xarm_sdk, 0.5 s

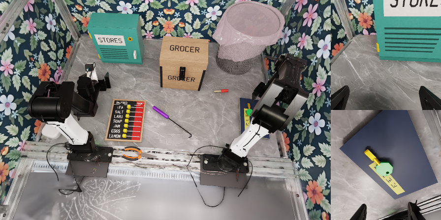R 257 -445 114, -12 8 -99, -63 -78 1, 52. L 381 335 97, 96 11 -25, 10 -99 -4, 94. Camera -197 -49 878, 46 3 -89, 7 -100 0
right.set_servo_cartesian([256.7, -445.1, 114.2, 179.6, 8.2, -39.0])
right.set_gripper_position(467)
left.set_servo_cartesian([380.8, 335.0, 96.8, -171.3, -75.2, -2.5])
left.set_gripper_position(850)

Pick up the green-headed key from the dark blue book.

right.set_servo_cartesian([261.0, -445.8, 60.6, 179.5, 9.8, -44.5])
right.set_gripper_position(492)
left.set_servo_cartesian([380.9, 335.0, 97.0, -171.3, -75.2, -2.6])
